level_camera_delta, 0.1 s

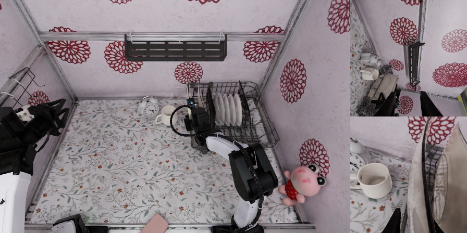R 83 737 606, -15 47 87, 95 -16 25, 31. L -375 487 439, 25 19 95, 4 -98 19, 36. Camera 896, 0 78 63, 100 0 0

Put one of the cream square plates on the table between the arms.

R500501499500500500469 L500500500500500500499
